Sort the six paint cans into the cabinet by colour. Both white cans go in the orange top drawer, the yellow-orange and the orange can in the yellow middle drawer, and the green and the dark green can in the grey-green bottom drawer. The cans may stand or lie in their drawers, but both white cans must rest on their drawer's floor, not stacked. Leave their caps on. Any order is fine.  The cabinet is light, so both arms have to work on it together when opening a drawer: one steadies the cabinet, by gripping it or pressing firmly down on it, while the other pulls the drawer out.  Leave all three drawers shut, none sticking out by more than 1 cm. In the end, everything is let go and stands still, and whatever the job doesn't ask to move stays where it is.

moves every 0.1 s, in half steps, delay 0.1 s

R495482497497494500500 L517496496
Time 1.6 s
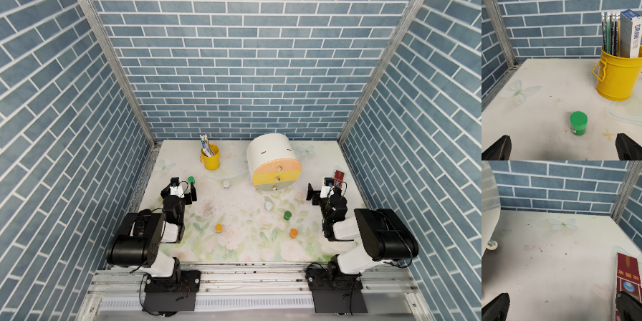C550 R587690377507522597599489495089 L427688375487518597599505512089

R486466493494490502500 L535492492
R477438491493482504500 L561486485503500500500
R468424490487476503500 L570480480504498499500
R472450495483478501500 L549486480504494499500
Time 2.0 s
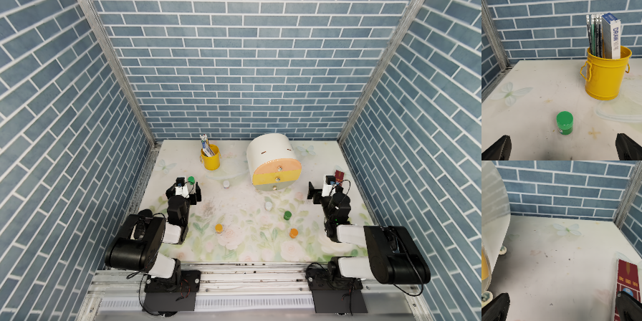C550 R585679376501519598600491501089 L438686374492517598600505507089

R468466490474476501482 L540488479503490497500
R464480488467474501482 L544488478503488497500
R460460487469472503490 L562484477503490497500
R457436489474470501485 L566478479504490499500
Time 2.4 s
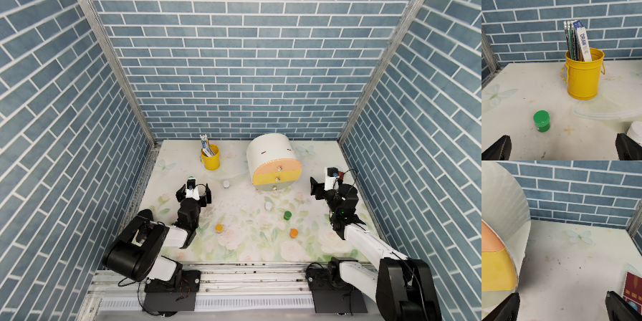C550 R580669376490527596599492513071 L449685371494516598600505505089

R453434490474468501485 L561470482506488498500
R451440489473468499492 L561466485507486496500
R463470487477476501500 L533476490506486498500
R459470492477476498485 L535478492506486498495
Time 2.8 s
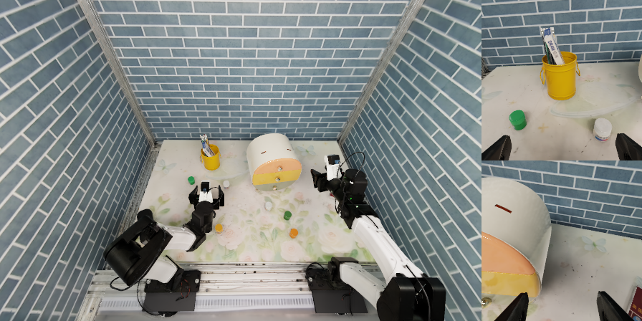C550 R575655376478533592596493526057 L463681367495513599600504504089

R452468499475472498485 L545486488503488500495
R443442506477468498492 L568482484503492500500
R434430514482466497486 L575478484504492499494
R429440515479466497486 L568480484504490499494
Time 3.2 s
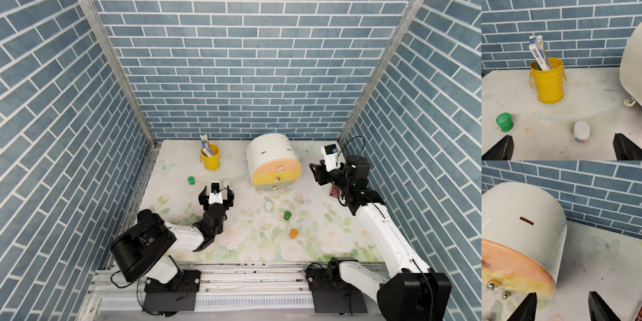C550 R569647378468542585593495538036 L473678365495511599600504505083

R429452518478466495492 L567484483503490500500
R428464524478468495485 L567484483503490500494
R429468528479470494485 L570484483503490500494
R425472532479470494492 L572484483503492500500
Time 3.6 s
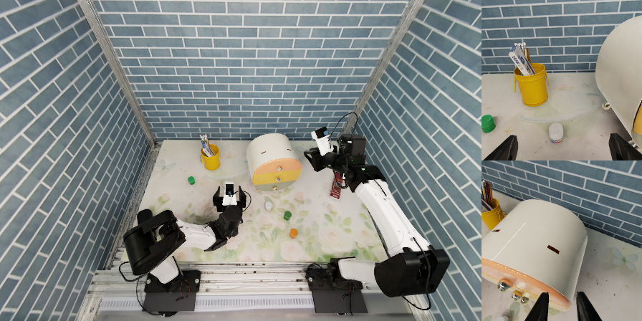C550 R558639385457550575586497551014 L487674363495508599600503505075

R448484515483478496500 L543492490501492502500
R447490518485478494486 L545492488501492502494
R444492524485478494486 L552492487501492502494
R430484544486474493500 L575486484503494503500
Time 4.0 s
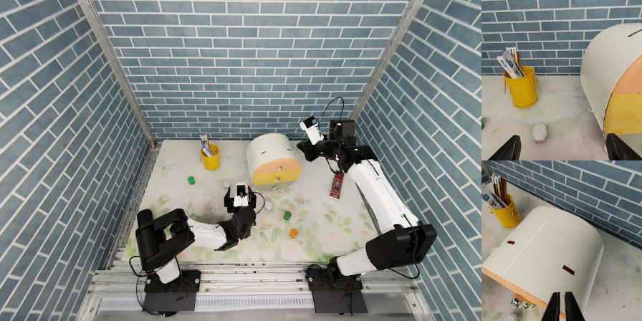C550 R550636391452557567580498560000 L497672361494507600600502506070

R447494527488480495500 L554492486
R450504521488480495500 L549492487503494503494
R450508521486480493500 L555492488501494504494
R437500537488478495500 L576488485
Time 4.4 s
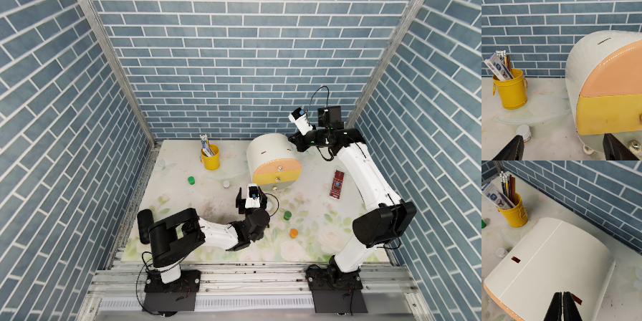C550 R542635399448562560575498566000 L507670359493505600600501507065

R440510535488478495500 L584486482503498503494
R448522523488480495500 L581490481504496505494
R456524513486482493500 L578494484502496506500
R465524506489486496500 L579490485504496507500
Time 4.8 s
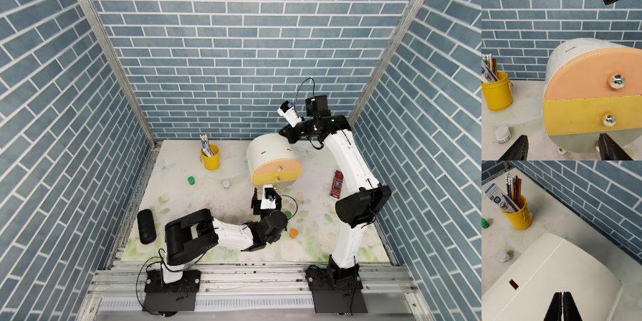C550 R535636407446565553569499572000 L522667356495503600600499505060

R473524499492488499500 L574486485502496506500
R481530490492490499500 L565490487501496507500
R484522493494492500500 L543496490501496507500
R485516494496494501500 L536502493501496510500
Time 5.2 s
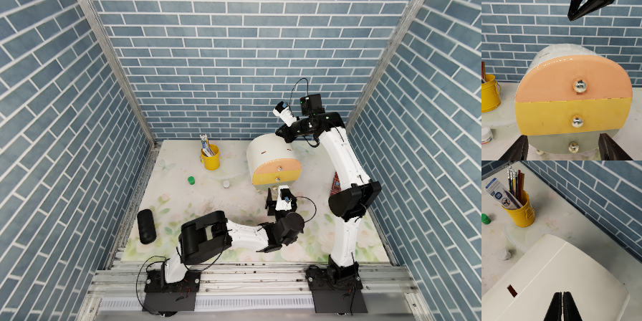C550 R533639408446567550567499574000 L534663355495501600600497505060

R485510494497494503500 L530506495501496510500
R486508496497494503500 L533504496501498507500
R486506496498494501500 L530500495
R486502496498494501500 L526498494
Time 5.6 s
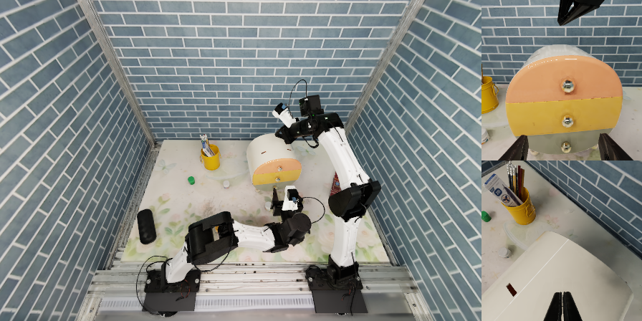C550 R533640407446568549567500574000 L538664355494501600600500506060

R487502498 L519500495
R490502498 L516504500
R496502498 L515508506500498506500
L515508511501498507500
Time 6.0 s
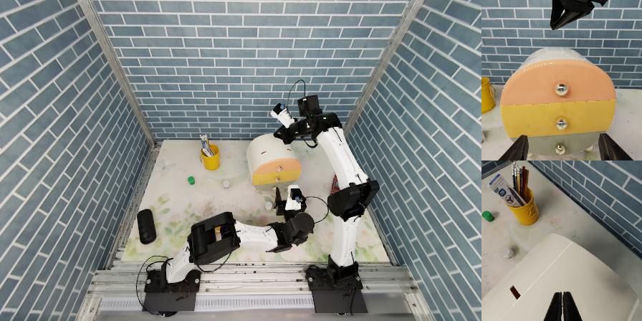C550 R531640407444568548565501576000 L540662355494500600600498506060

L513510512501498507500
L509508508
L508504506
L505502506
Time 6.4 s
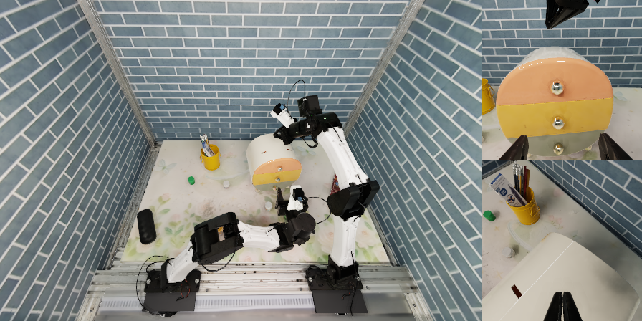C550 R531640407444568547565501576000 L541663355494500600600501506060

L505502506
L504504505
L504504505
L504504505
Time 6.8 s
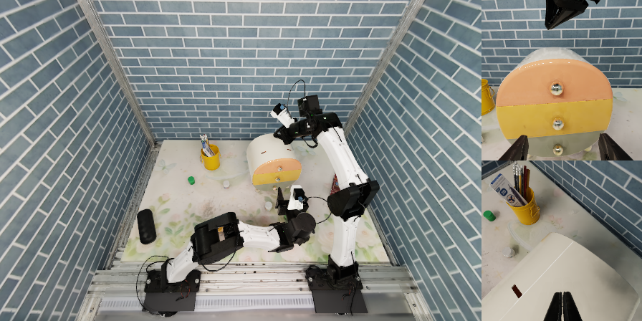C550 R531640407444568547565501576000 L542663355494500600600501506060

L501504504
L500502503
hold
hold
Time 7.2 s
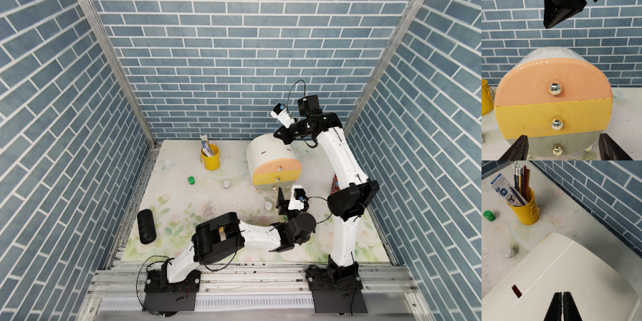C550 R531640407444568547565501576000 L542663356494500600600501506060

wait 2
R500516500499500498500
R498532501497500497500
R498542501496500495500 L497502518
R498536501498500494500 L493502538
R500514503 L488504563
R504508505505502496500 L486506577
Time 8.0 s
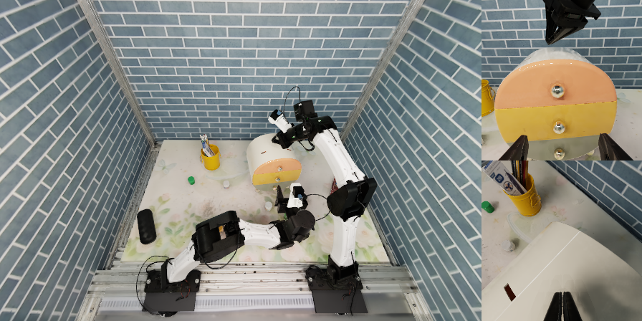C550 R530648407445572543564504577000 L540663361492500600600501508060

R505512503503502495500 L492506577
R505510503503502495500 L497508571498506501500
R505506503505502496500 L506506542498508501500
R506510500503502495500 L508508535498508501500
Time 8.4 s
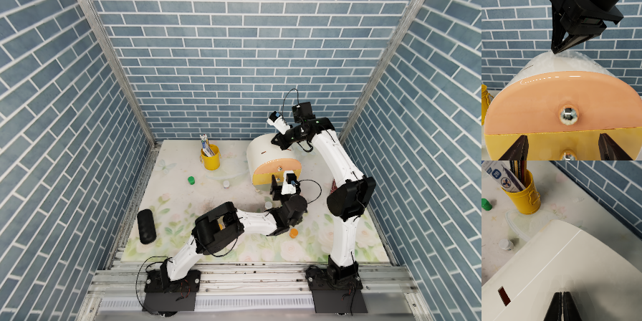C550 R529651407446572542564503577000 L536664374490499599599501510060

R508512501503502495500 L509508532498508501500
R510508499502504496500 L508508528498508501500
R512514495499504496500 L503508529498506501500
R512518493496504493500 L502506524
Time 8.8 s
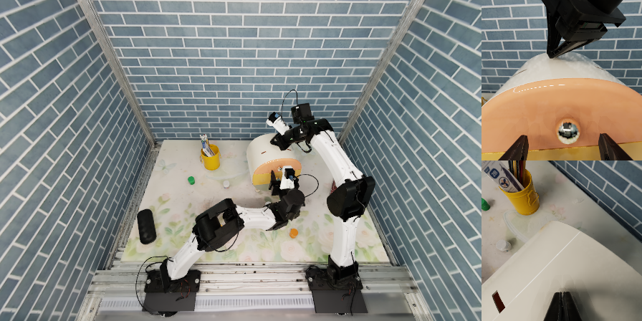C550 R529652408445571543564502577000 L536664378491500600600502509060

R514522491495504494500 L507506520
R514528488494504492500 L507506512
R515534487492504491500 L508506506
R515536487489504491500 L507506499
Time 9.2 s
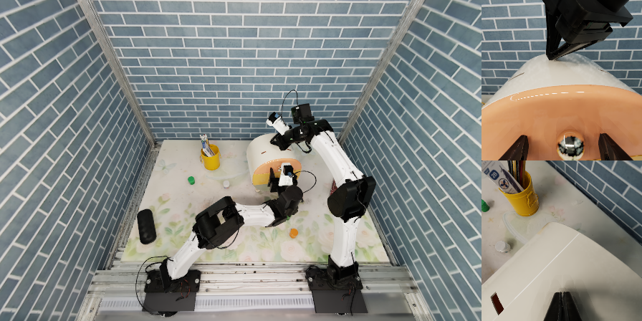C550 R529652408445571544564501577000 L536665381492500600600502508060

R517542486488504489500 L507504499
R517548486485506489500 L504504499
R517550486485506489500 L504504499
R517550486485506489500
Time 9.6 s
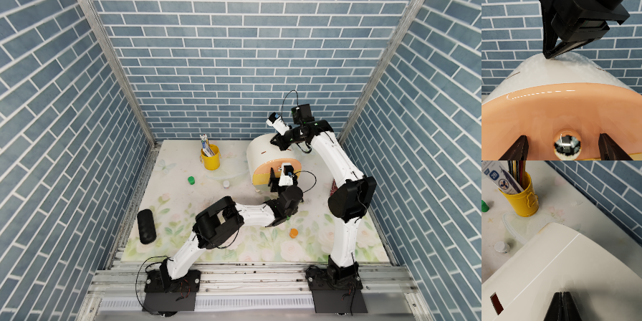C550 R529652408445570545564501577000 L537665381493500600600502507060

R517550483484504490500
R517548483484504490500
R517548483484504490500
R518550485483506489500
R518550485483506489500
R518550485483506489500
R516548484484504490500
R517560483480504488500 L503500500500500500460
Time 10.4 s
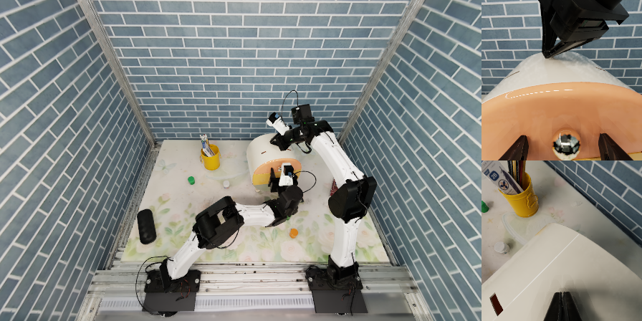C550 R529652408445570545564501577000 L537665381493500600600502507050

R517572483477506485500 L503500503500500500460
R519584482474506485500 L503498503500500500460
R520596483470506483500 L501498502500500500477
R521608482466506482500 L501496502500500500478
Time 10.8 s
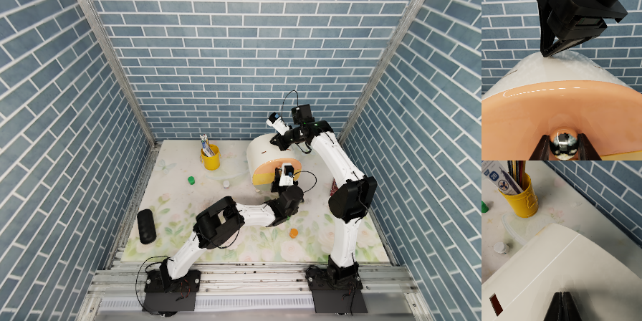C550 R529652408445570545564500577000 L537665381493500600600502507023

R521618482465506480500 L500496500500500500478
R521618482465506480500
R521618482465506480500 L500498500
R521618482465506480500 L502496490
R521616482465506480500 L503496482
R521618482465506480500 L504496465
R521618482465506480500 L506494451
R521618482465506480500 L510494428
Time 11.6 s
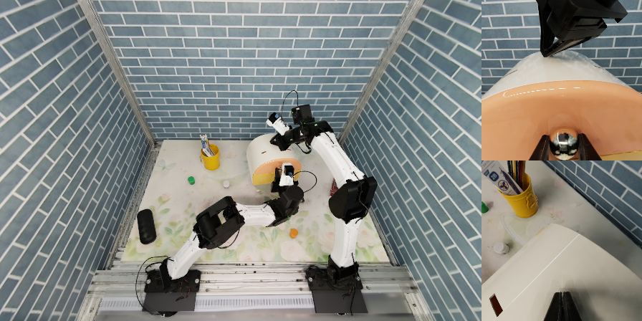C550 R529652409445570546564500577000 L538665379492500600600502508023

R521618482465506480500 L510492413
R520618480463506481500 L509492409
R520618480463506481500 L507492415
R522616479463506481500 L504492434
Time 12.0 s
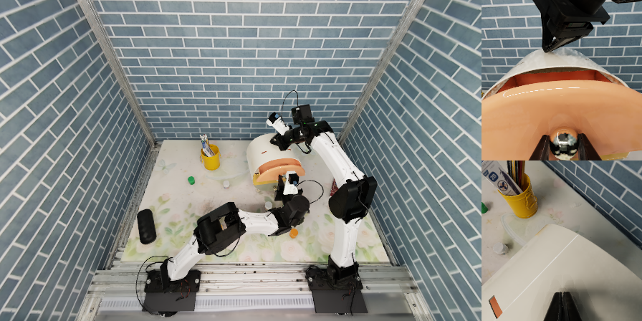C550 R529652409445570546564500577000 L540665369492500600600502508023

R522618479463506481500 L502492446
R522618479463506481500 L501492452
R522618479463506481500 L501492455
R522618479463506481500 L499492456
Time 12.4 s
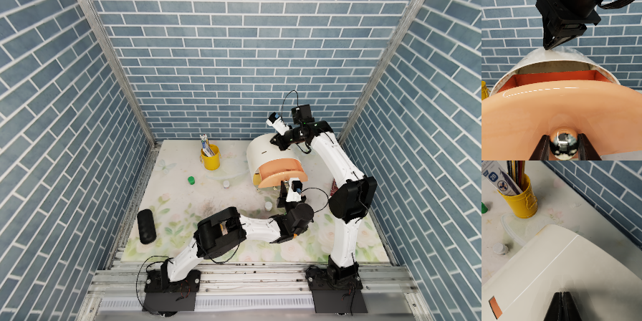C550 R529652409445569546564500577000 L541665363491500600600502509023

R522618479462506480500 L499492464
R522618479462506480500 L497492469
R522616479462506480500 L497492469
R522618479463506481500 L497492466
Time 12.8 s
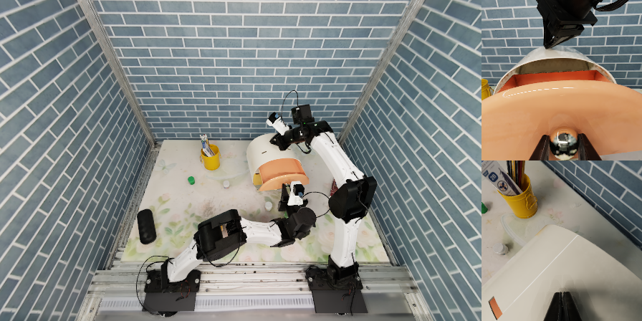C550 R529652409445570546564500577000 L542665359491500600600502509023

R522616479463506481500 L497492466
R522618479463506481500 L497492471
R523618478462506480500 L495492478
R522618479462506480500 L496492483
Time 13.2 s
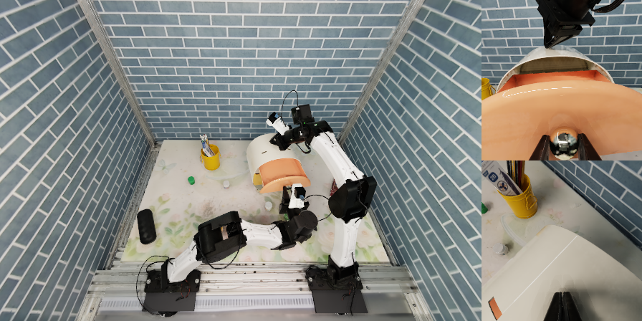C550 R529652409445569546564500577000 L542665357491500600600502509023

R523616478463506481500 L494492484
R523616478463506481500 L494492484
R523618478463506481500 L494492484
R523618478462506480500 L494492487
R523618478462506480500 L496492493
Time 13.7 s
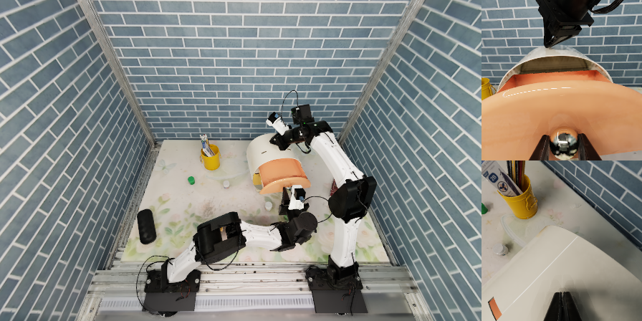C550 R528652409444569546563500577000 L542664355493500600600502507023

R525618477462506480500 L497492497
R525618477462506480500 L498492501
R525618477462506480500 L498492501
R525616477462506480500 L498492501
R523618475462506480500 L498492501
R523618475462506480500 L498494501
R525616477462506480500 L498494501
R525616477462506480500 L498494501
R525618477462506480500 L498494501
R525618477462506480500 L498494501
R525618477462506480500 L498494501
R523618475462506480500 L498494501
R525616477462506480500 L498494501
R523616475462506480500 L498494501
R523618475462506480500 L498494501
R523618475462506480500 L500496500
R523618475462506480500 L500496500
R525618474462506480500 L500496500500500500534
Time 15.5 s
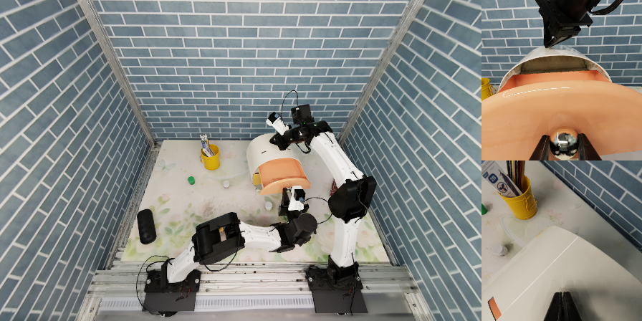C550 R528652409444569546563499577000 L542664355493500600600502507023

R525618474462506480500 L500496500500500500534
R525618474462506480500 L500498500500500497527
R525618474461506478500 L501512502
R525618474462506480500 L507522484
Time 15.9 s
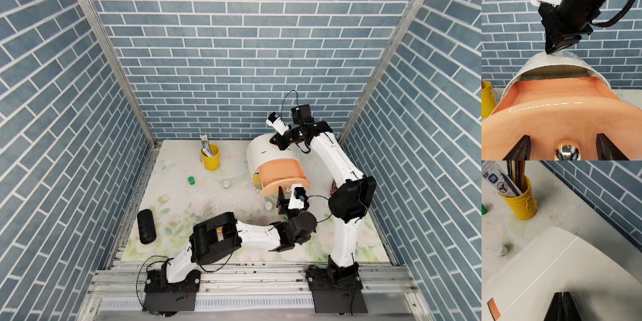C550 R528652409444569546563499577000 L541660355493500600600501507055

R525616474462506480500 L512522464
R520588478470506483500 L511522448
R514558483477504488500 L508524441497500500500
R514552483480504488500 L499524456
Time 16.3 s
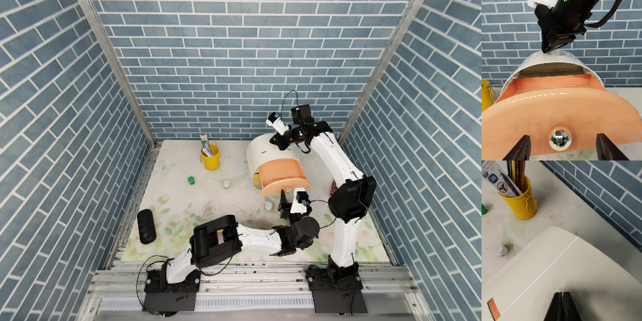C550 R528652409444569546563499577000 L544661348496500600600501504055

R510522487486502493500 L476532471493500501500
R504494492496502498500 L456536479489504499500
R504488492 L456532485489504499500
R503474495 L449540486485510497500
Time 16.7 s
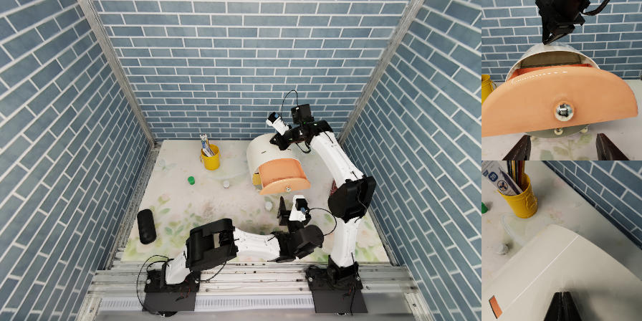C550 R529652409445570545564500577000 L540663344498504600600501502055

R503460497 L440558488479516500500
R501456502 L440566488479518502500
R501458492 L438562495477518501500
R498464486501502502500 L436560502475520498500
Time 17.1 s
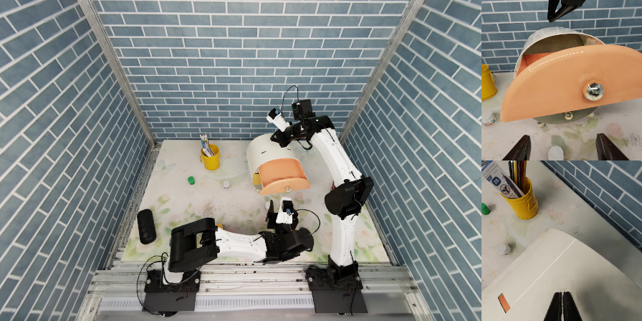C550 R529646409445571545564500577000 L531669342507513599600502492055

R497468484 L431562506475520498500
R491470471504506502500 L428558517473520499500
R488466458505512503500 L430554522473522499500
R486462449508514504500 L437550522473522499500
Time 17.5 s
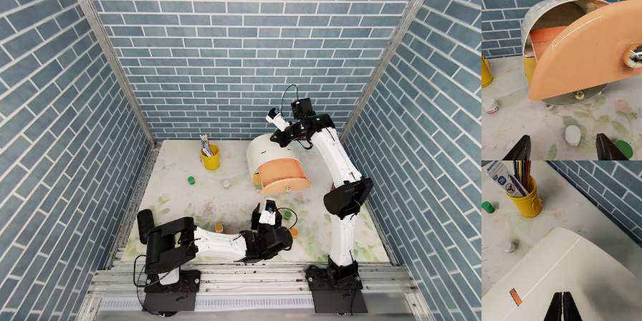C550 R527649404447574541564503577000 L518677343517526595598502482055

R481438440518518509500 L441544526474522501500
R480428439524522513500 L445542528473524502500
R480434436524524513500 L445544531473526505500
R477438438526526515500 L445542534474526506505
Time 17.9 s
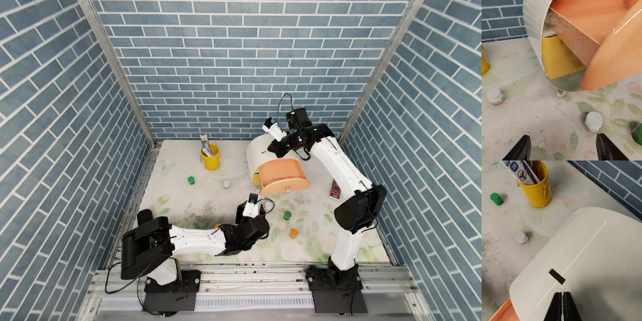C550 R523648390449574544568503573000 L506681348525539589596499473055

R478444443524528513500 L449542533474528509505
R479452441523530515500 L449546533473528512500
R489450465522526513500 L466540518478524511500
R492456465522528513500 L464542520478524514505
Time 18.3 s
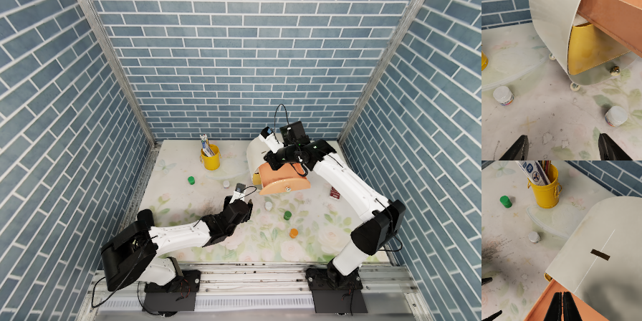C550 R518647377451571550573501569000 L496684356531549582594498465059

R492460460523532515500 L461542525476526515505
R489470441520534514500 L444542539474526516500
R492460457519528516500 L461530528481522511500
R497460466523532518500 L472520529481526508505
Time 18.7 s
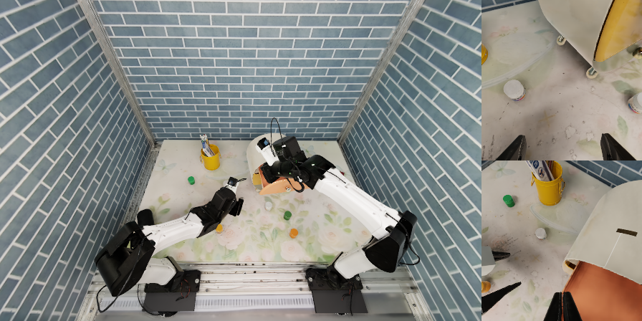C550 R514648366455569557578498563000 L486690362533560573591500458063

R500472463523534518500 L473516536481528508505
R499486446521538516500 L459518553478526511500
R499474462520530517500 L467524538481520511500
R505476469522536520514 L475532529481524511500
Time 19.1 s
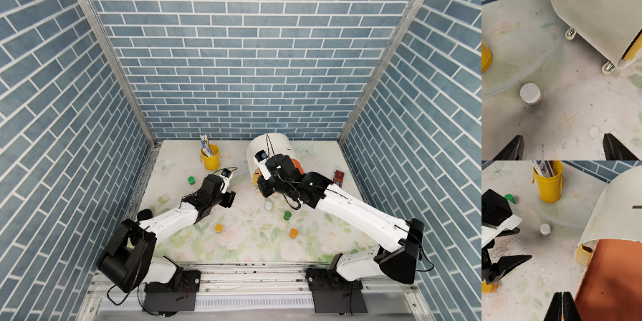C550 R511652355461566564584496555001 L479689370537567564586500449067

R510488471524540522512 L472534529479524512500
R509502455524542519509 L462534545478524514500
R507490471521534519500 L467528536482516510500
R514494483522540520517 L478530524485516507500
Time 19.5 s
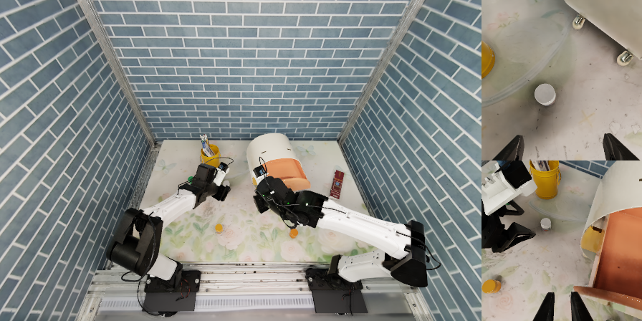C550 R510658345467563571588493547012 L473691377538573556582501443067

R521504485525542523517 L483534517485516507500
R522524473524544522510 L480534530484514509500
R519510482521536522500 L481528527487510506500
R523508499522538523518 L491528518490506503500
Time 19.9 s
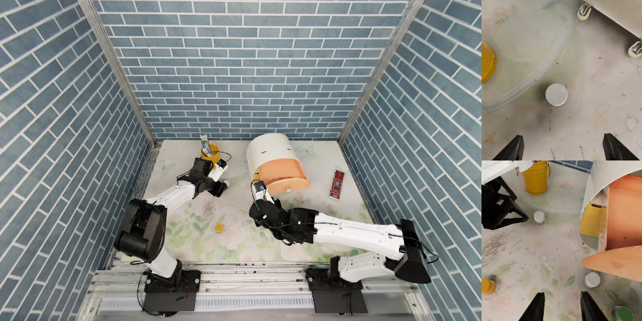C550 R511666339476558578593491535029 L471693381539577550578501438067

R526524507522540523518 L501534510491506502500
R528550500521538519510 L504538515493504501500
R520534499519530516500 L504534515493502501500
R521530509520530517518 L502522512
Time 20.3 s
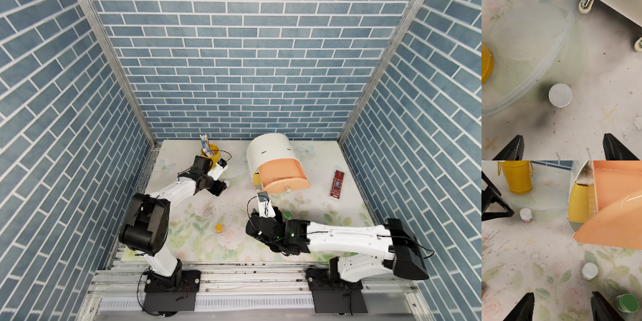C550 R515676338486553584597491523047 L471697381539580547576501435067

R523530515521532522518 L500512513
R529552515521532519510 L502510512
R523536512519526516500 L501512510
R521532516520524517506 L501512510
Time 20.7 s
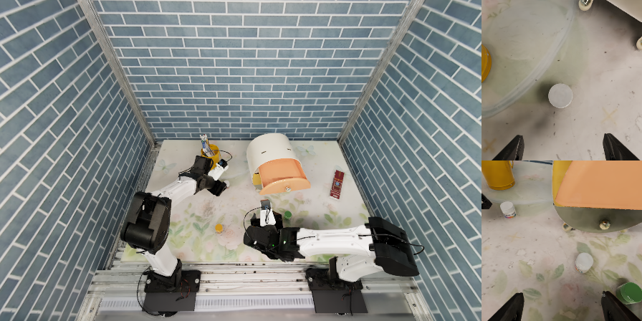C550 R519687338494549587599491512064 L471697382539579547576501435067

R520532520521524519505 L499512508
R527546522521524516500 L500506506
R522532520517522514500 L498502504
R518518524519520516500 L500498506
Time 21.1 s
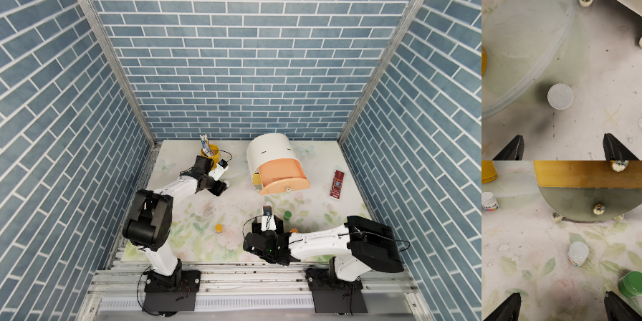C550 R522697339500546589599491505069 L471699382539580545576500435067

R513508528518520519500 L500498506
R519512529517518514500
R521512524516516510500
R517504523516514510500
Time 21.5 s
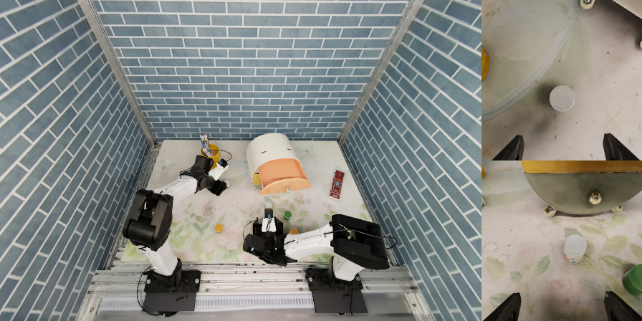C550 R523702341503543590600494500069 L471698383539580546576500435067

R513492518515512511500
R512488521513512510500
R512488524512512508500
R513492525512512505500
